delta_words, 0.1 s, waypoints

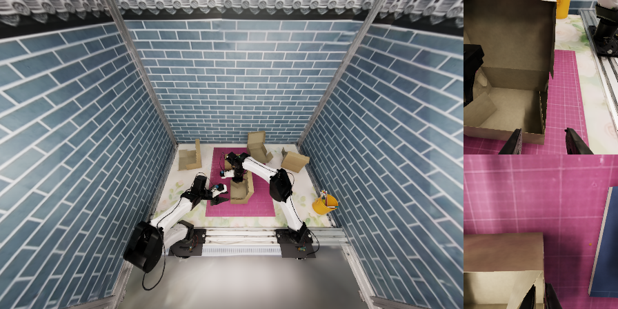R 34 816 447, -13 99 -2, 1 2 100, 10. L -26 751 308, 91 41 10, 11 -1 -99, 41. Camera 884, 1 76 64, 100 -1 0

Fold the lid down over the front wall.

R right 1 up 75 away 4 ccw 5 tipleft 4 open 6 L down 1 tipaway 0 close 1
